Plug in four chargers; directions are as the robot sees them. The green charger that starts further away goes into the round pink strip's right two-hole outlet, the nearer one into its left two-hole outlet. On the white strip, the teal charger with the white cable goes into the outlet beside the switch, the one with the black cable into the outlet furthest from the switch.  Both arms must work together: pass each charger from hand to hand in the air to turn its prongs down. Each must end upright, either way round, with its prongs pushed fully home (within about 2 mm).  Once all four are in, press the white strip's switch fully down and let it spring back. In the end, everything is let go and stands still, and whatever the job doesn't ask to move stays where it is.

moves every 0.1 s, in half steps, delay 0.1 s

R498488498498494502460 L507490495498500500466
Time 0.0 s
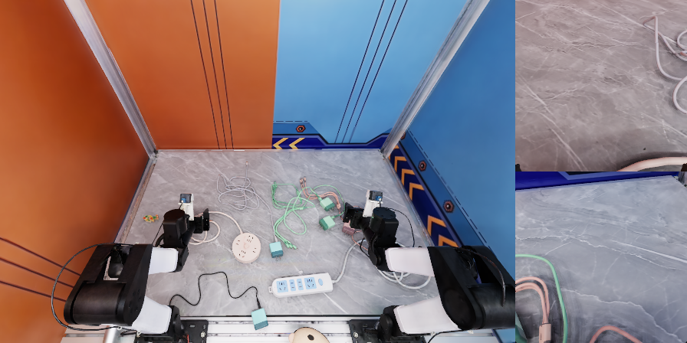C550 R598682362511541591599502487094 L443686359500546589600503499094

R496476497494488501460 L514480490496498499466
R489440494487474504479 L530452478490496498481
R486404496483462505500 L547428471488494498500
R467386489475448506500 L565420457483490495500
R445400473460434508500 L573432446474484496500
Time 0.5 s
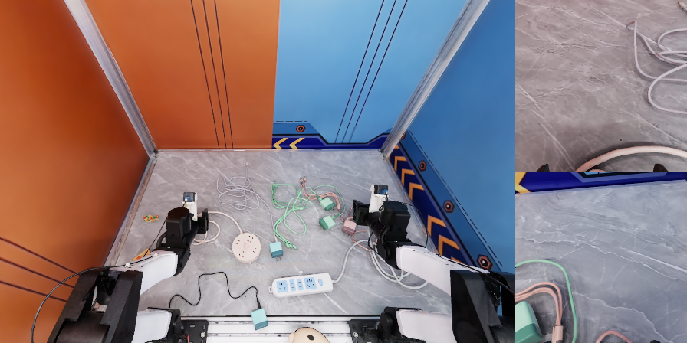C550 R598667363498544590600504500055 L451676355501548588600502497061

R412442452446426508500 L584472430462480496500
R390470437440422509500 L585502418458476500500
R374486424440422511500 L584518412457472502500
R368488421440422511500 L583518410459470502500
R364484421441422513500 L582514415463468502500
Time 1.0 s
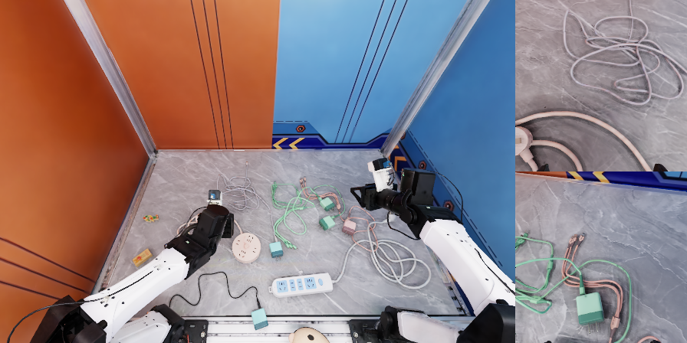C550 R582651359462563568591513539055 L477670342502565576600499498061

R369474419446422512500 L581512417467466503500
R373466418448424512500 L580510417469466503500
R375462416448424512500 L580508417469466503500
R378458414445424514500 L574512424471468504500
R380456409445426514500 L569520430473470506500
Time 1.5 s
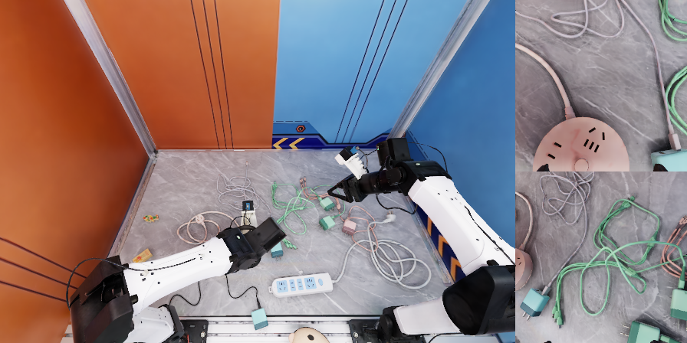C550 R557643353437573525564531570055 L502672327497579561600497508061

R385454407463426515500 L558536438477474507500
R387450404479426517500 L553548443477478507500
R404450410497432520500 L540550453479482507500
R418452425509440522500 L532544462481486505500
R446466443507456517500 L516528474487490506500
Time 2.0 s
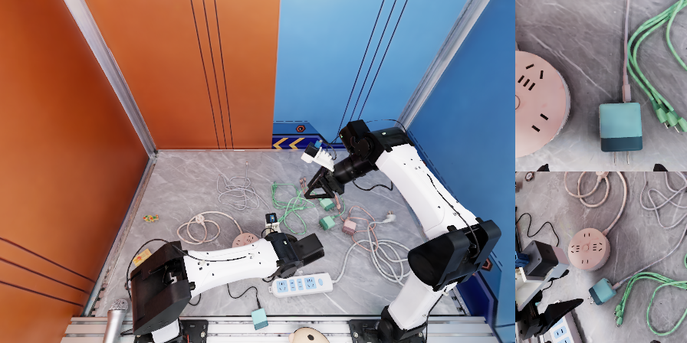C550 R536634343429570492526537589055 L516680319491585551598499519061

R464476460504470515500 L505516481491492507500
R480486473498482510500 L496506485493496507500
R489492478495490507500 L492504487495498507500
R491494478491492505500 L488504488495498509500
R491494478491494505500 L487504490497498510500
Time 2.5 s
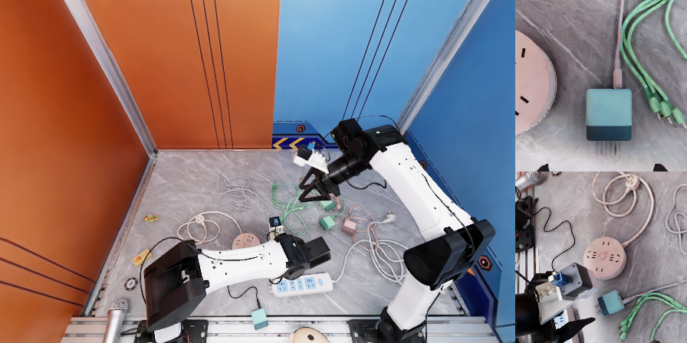C550 R533632340428568488515532593055 L518682317491587549598498522061

R491494478489494504500 L487504490497500510500
R491494478489494504500 L489502490497500510500
R493494483491496505500 L489502490497500510500
R496496487493498503500 L493502495497500506500
R499498494 L494502497
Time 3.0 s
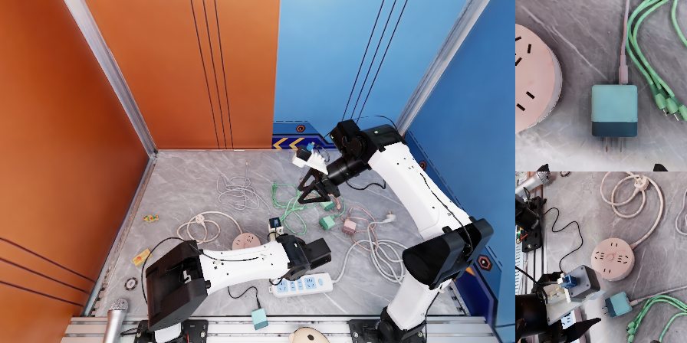C550 R532631338427566484513536592055 L517682316488587548598501522061

hold
hold
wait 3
L506504501
L512510502
L519524509
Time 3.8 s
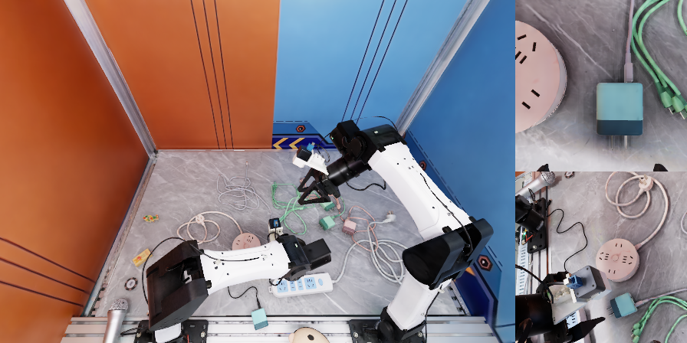C550 R532631337426566483512537592055 L517682316487587547598502522061

L524536514500502500500
L523546524
L518544527
L514538528503504494500
L504526525
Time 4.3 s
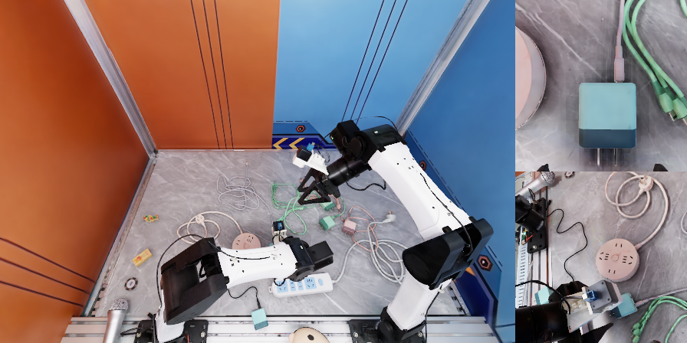C550 R532631337426566483512537592055 L521690318487587547598503521061

L497528520
L495528517
L493530517
L493530517
L491528517
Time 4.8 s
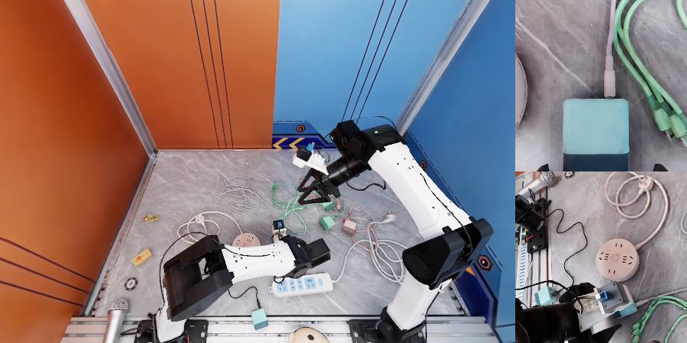C550 R532631337426566483512537592055 L521694321489587547598501521061

L494524513
L492524511
L492524513
L490520511
L491518509
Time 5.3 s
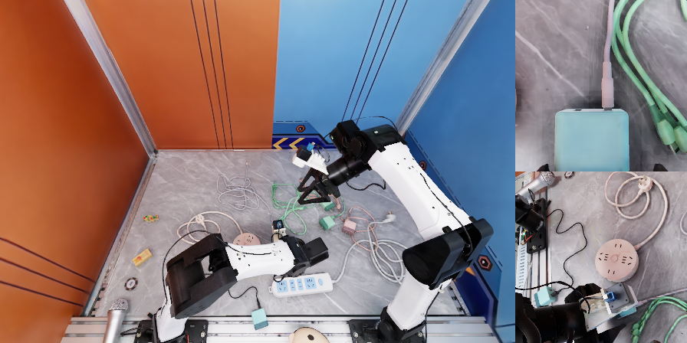C550 R532631338426566484512537592055 L521696322489587548598501521061

L491512507
L491512505
L491512505
L491512505
L491510505
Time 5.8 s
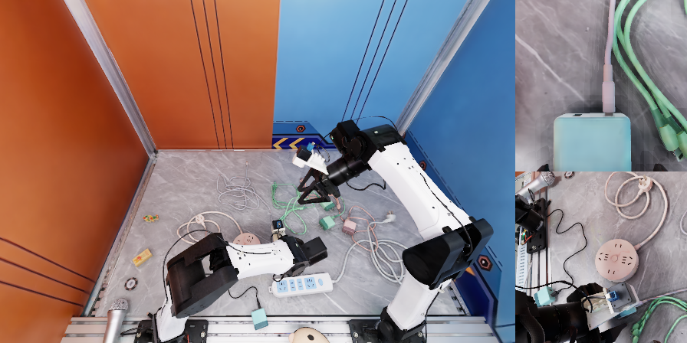C550 R532631338426566484512537592055 L520697323489587548598501520061

L495506503
hold
hold
hold
hold
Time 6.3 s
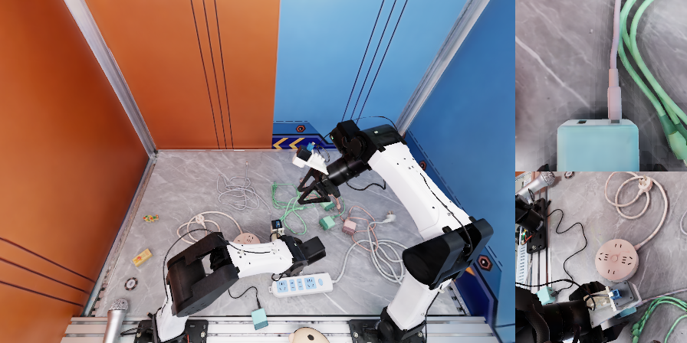C550 R532631338426566484512537592055 L520698323489587548598502520061

hold
L500500498500498500460
L500500498500498500460
L500500500500498500460
L500498500500500500462
L500500500500500500462
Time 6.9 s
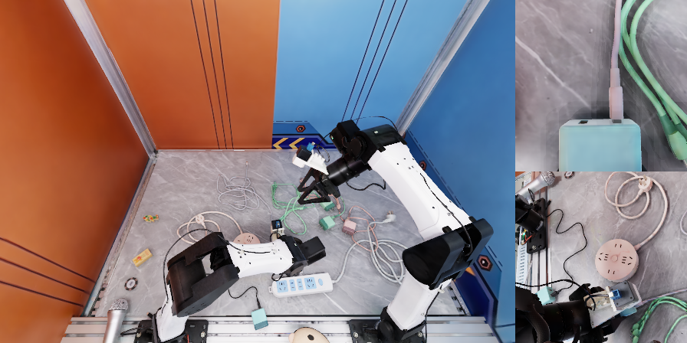C550 R532631338426566484512537592055 L520698323489587548598502520039

L500500500500500500462
L500490500
L500482500
L498460500502502502490
L498438500504504503490
L498418502512516504490
L495402503521528505490
L489394506535544509490
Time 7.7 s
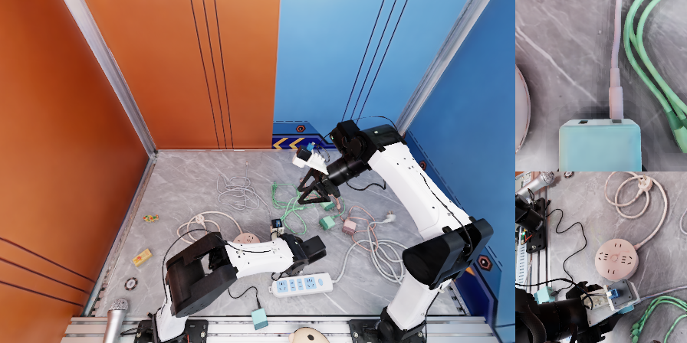C550 R532631338426566484512537592055 L518693323487587548599505516039

L483398505544556515490
L483410505550564518490
L490412513554568518490
R494504497496500499500 L497406518556568517490
R491508495494500499500 L505400521559570513490
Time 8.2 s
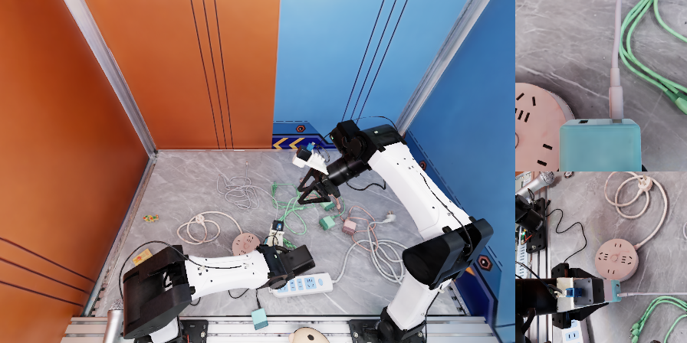C550 R532631338426566484512537592055 L511683320499575566596518481039

R476520486484500496500 L509394520559570511490
R465530478477498492500 L511394518559570511490
R452544470469498489500 L513390518561570509490
R448550468464500486500 L513390518561568509490
R448550468462502486500 L512390516560570507490
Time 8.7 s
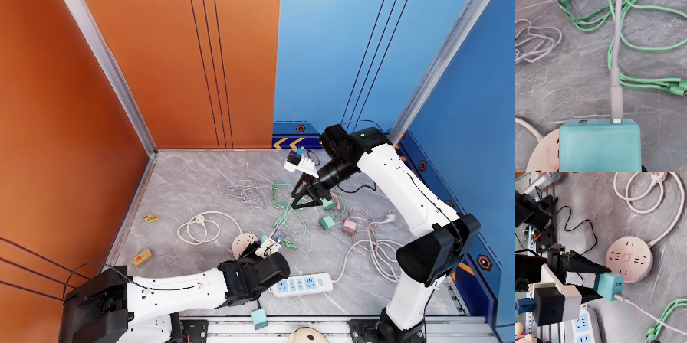C550 R525636334430566474512548587055 L507674321523558578576540448039

R450546470464504486500 L516386513558572507490
R461538476469504489500 L519388507554570504490
R469528479475504490500 L522392501552568502490
R482516485483504495500 L527406498545556497490
R487506490488502498500 L527418496537546494490
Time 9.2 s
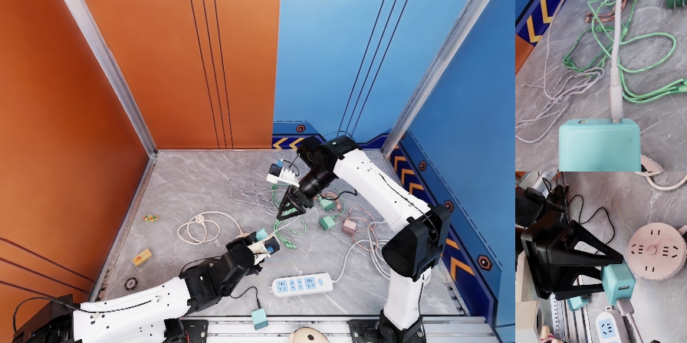C550 R518644329435566463518561577055 L503664322547545576547560435039

R493502493492502501500 L529428494530532490490
R495500493 L527432496524522486490
R495500493 L525434498521514481490
R495500493 L520436501517510478490
R495500493 L518436503518508476490
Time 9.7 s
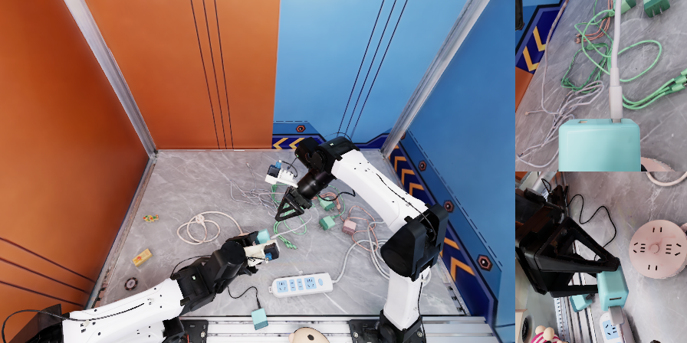C550 R518644329435566463520562576055 L505664321552544573538564433039

R495498493 L518434503518506476490
R497498495 L516440504516504478490
R496498497 L513452506513502482490
L511466506508502487490
L508478503505500491490
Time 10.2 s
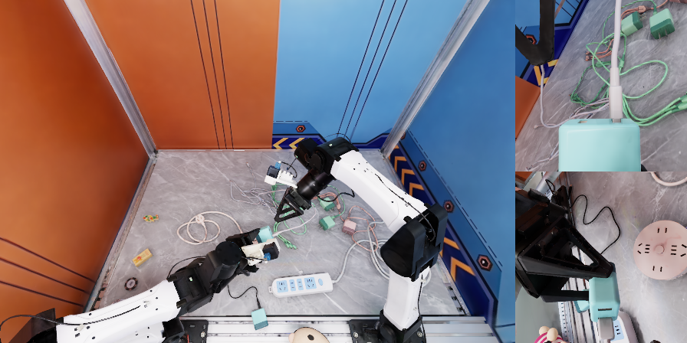C550 R517644329434565462519563575055 L507657321558535574541565436039

L504488503
L500494502
hold
hold
hold
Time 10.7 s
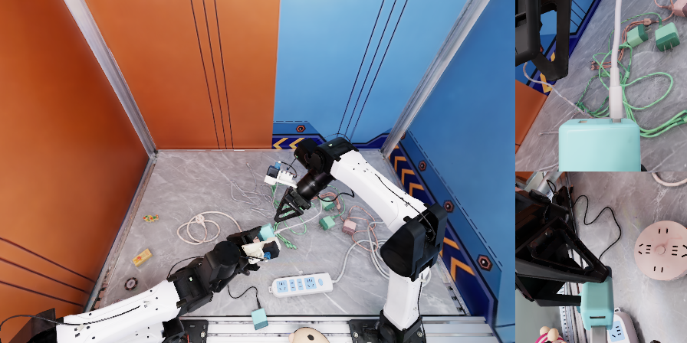C550 R517644328434565462519563575055 L507655322559533574543565437039

hold
R498504498
R495508493
R486518484
R477524476504500499500
R473520476506500501500
R474504482512502504500
R481490491515504506500
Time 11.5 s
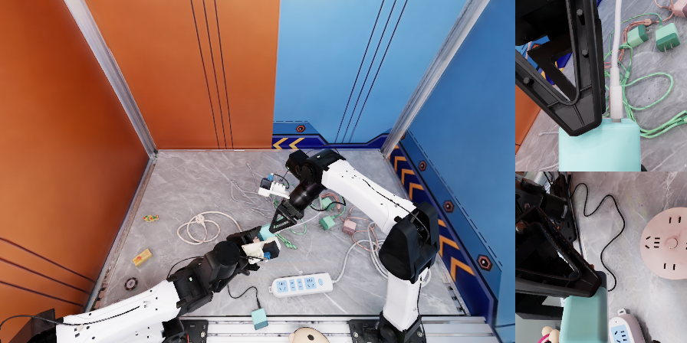C550 R512653323437565456520567571055 L507655322559532574543565437039

R486484498517504507500
R492482501515504506500
R494484501514502504500
R494486499514502504500
R494486497514502504500
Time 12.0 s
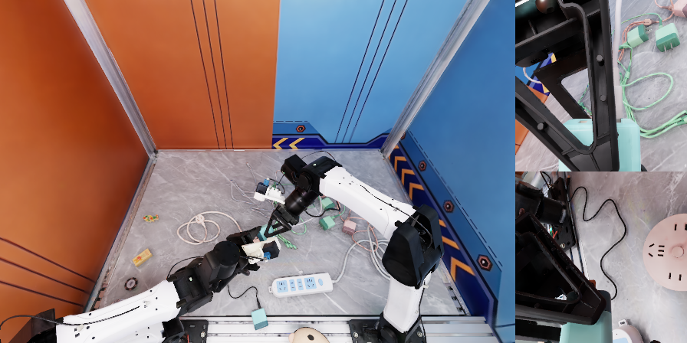C550 R510655322436565458520566572055 L507655322559532574543565437039

R492488497512502504500
R496482499514502504500
R499480504514502504500
R502478502514502502500
R504478503514502502500
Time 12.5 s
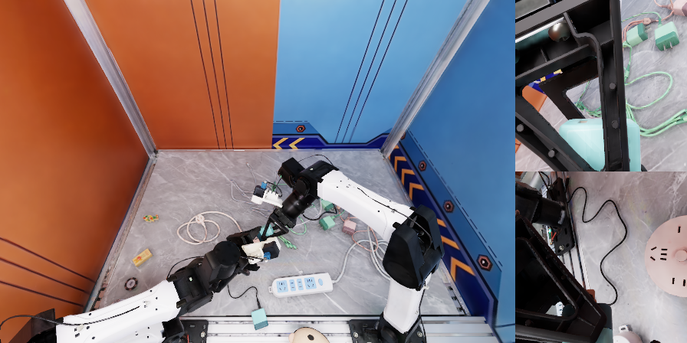C550 R508657321436564458520566572055 L507656322559533574542565437039

R504476503512502502500
R506476503512502502500
R505476505514502502500
R505476505514500502500
R506480503512500502500
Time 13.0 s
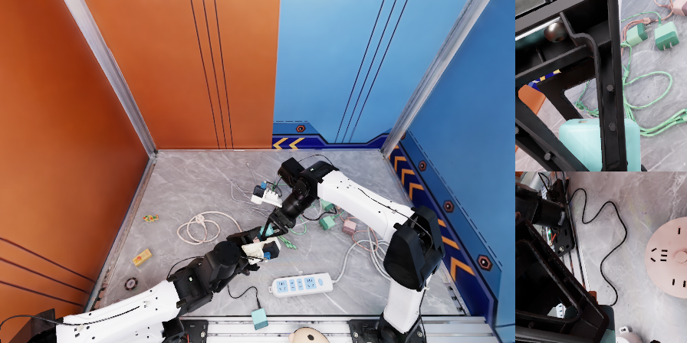C550 R508655321435565461520564574055 L507656322559533574543565437039

R504488503508500501500
R501498504
R499502504
hold
hold
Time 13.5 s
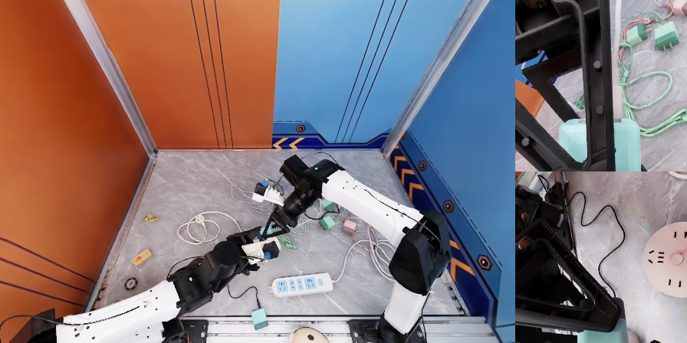C550 R509654321435566462520563575055 L507656322559533574543565437039

hold
R500502502500500500460
R500502502500500500460
R500502500500500500463
R500500500500500502476
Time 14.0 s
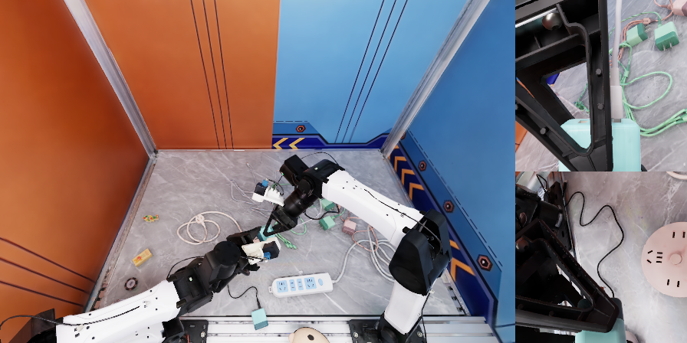C550 R509654321435566463520562576025 L507656322559533574543565437039

R500500500500500502476
R500500500500500502476
L500500500500500500522
L500500500500500500522
L500500500500500500520
hold
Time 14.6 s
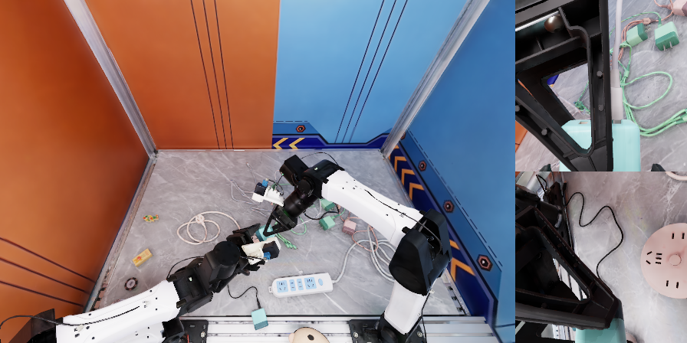C550 R508654321435566463520562576025 L507656322559533574543565437059

hold
R500498498
R501498496 L497496493
R501498496 L490494488
R501498496498498498490 L476490470
R503496496 L467490454497498504500
R516502488506492489490 L461504435488490502500
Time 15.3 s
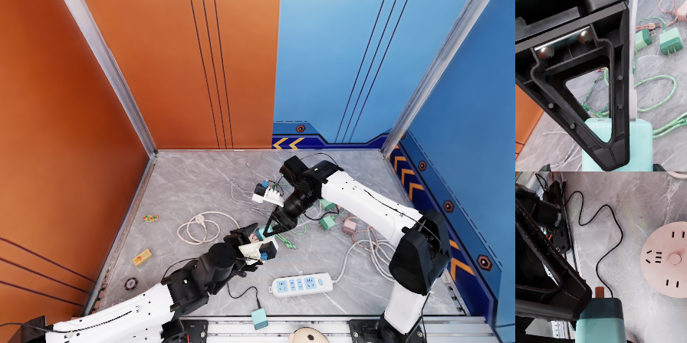C550 R509655321435566462519562576025 L505651318560529574545565438059

R531508481512486477490 L456514431479478503500
R554516468522478463490 L459536425467462501500
R569522458530470450490 L458544429460446500500
R585528448535464441490 L456534432457430493500
R597528448540460435490 L449536439457420493500
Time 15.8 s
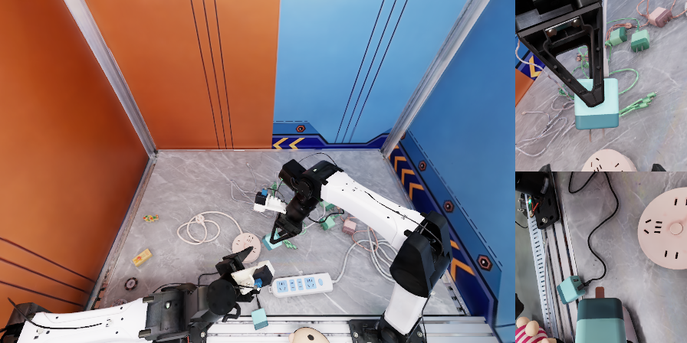C550 R516658315453580462519551584025 L504653299554541574555549432059

R605530449541458431490 L440538440459414492500
R613536451541460427490 L433536437459412490500
R617544451540460423490 L432534427457410487500
R618544455540462423490 L432526417458408485500
R610542466540464427490 L431528410455406487500
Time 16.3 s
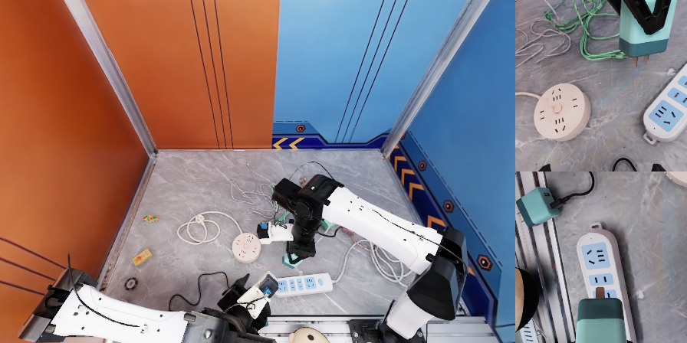C550 R531663303493597477506524597025 L502659285529560575580528447059

R605542476539468431490 L429532406451404488500
R584546491535474441490 L428536418451406492500
R569552500532480448490 L427536436452410495500
R547552511526486460490 L431538465456418499500
R530552519523490467490 L441542479457424504500
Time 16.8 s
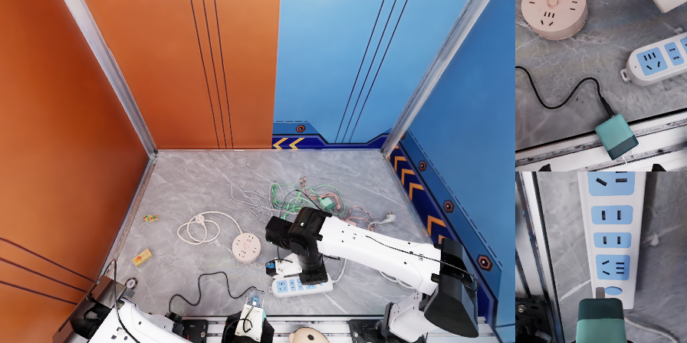C550 R543672296525597493492509599025 L499666269508581558599500487059

R519542521520494475490 L453544491459432506500
R515536521516496478490 L462546494459440506500
R518526517511498479490 L465540493466458509500
R518516513509498483490 L463536492472470512500
R519512511509498483490 L465522493481484515500
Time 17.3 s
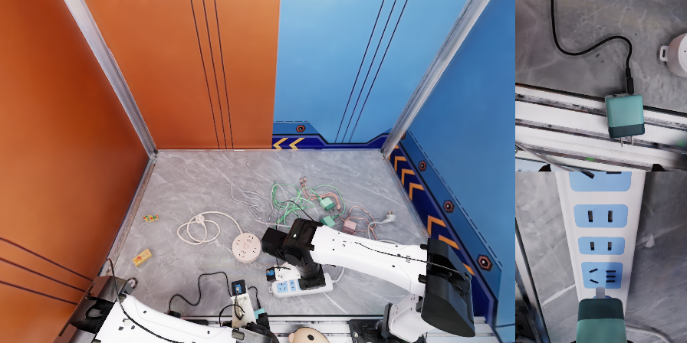C550 R543677298529596500489503599025 L497674268497593536597494523059

R521510507507498483490 L464512497489492517500
R521508507507500483490 L464506500495496517500
R521508507505500483490 L461504502499498518500
R519508505505500483490 L459502504501498520500
R518506503502500486490 L459502506501498520500
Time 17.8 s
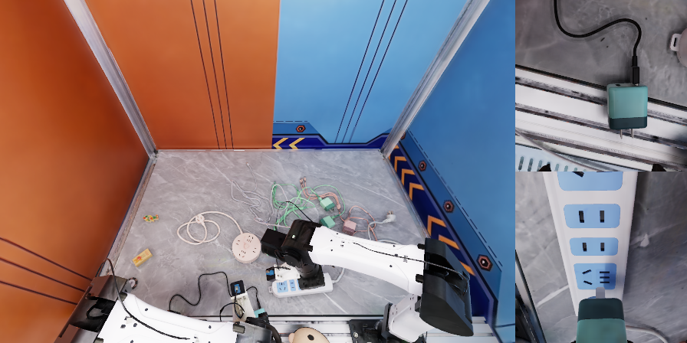C550 R544678299533594503489501599025 L497675267497595531596495527059

R514500500502500490490 L461500506501500520500
R510496498 L465500507501500518500
R506498499 L471500506502500514500
R502498498 L481500503502500510500
L490500502501502506500
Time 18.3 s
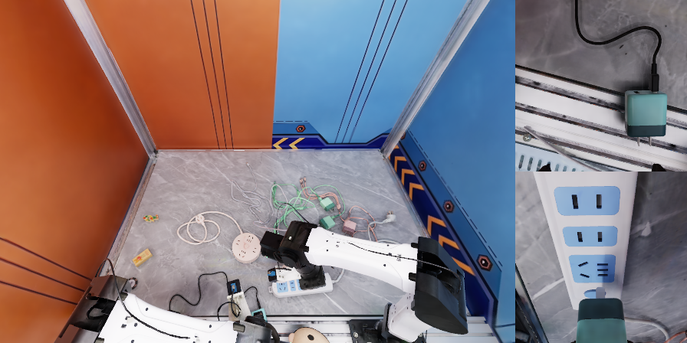C550 R546678299536593503489501599025 L493675267490594531596501528059

hold
hold
hold
hold
hold
hold
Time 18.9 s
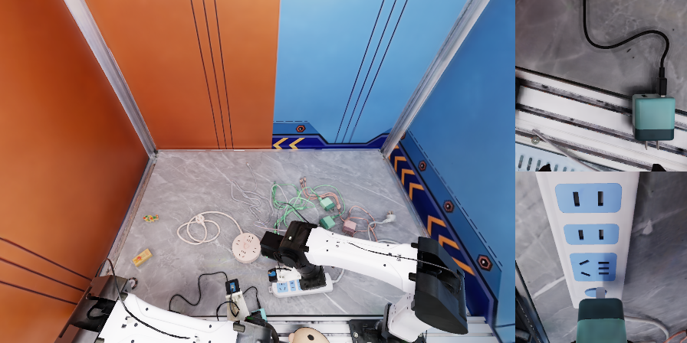C550 R546678299537593503489501599025 L492675267489594532596503527059

hold
hold
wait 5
R494506501
R492512501
R488516500
